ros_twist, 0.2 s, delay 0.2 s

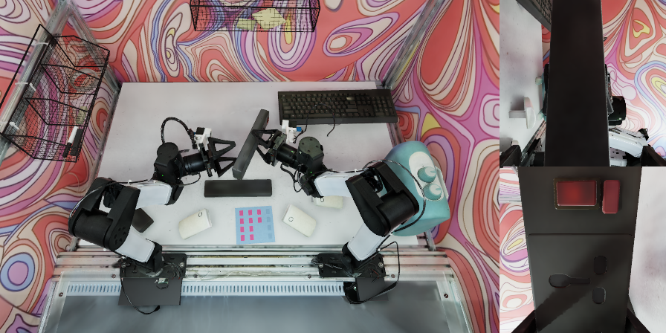R 347 -13 193, 53 84 -2, -3 -1 -100, 56. L 293 58 199, 31 -95 0, 1 1 100, 88. Camera -142 -2 945, 46 1 -89, 0 -100 -1

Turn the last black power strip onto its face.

right_twist: {linear: {x: 0.000, y: 0.000, z: 0.000}, angular: {x: 0.00, y: 0.00, z: 0.00}}
right_gripper: {position: 0.015}
left_twist: {linear: {x: 0.011, y: -0.056, z: -0.014}, angular: {x: 0.01, y: 0.02, z: -0.02}}
left_gripper: {position: 0.088}
